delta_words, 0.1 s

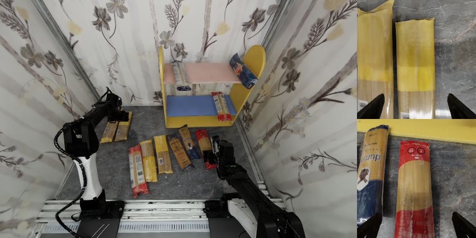R 207 720 343, -14 69 72, 98 0 19, 94. L -404 719 584, -6 93 37, 100 4 6, 88. Camera 800, 1 77 64, 100 -1 0

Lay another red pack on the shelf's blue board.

R right 0 tipaway 0 open 1 L right 6 up 7 away 1 tipaway 1 cw 1 tipright 2 close 1
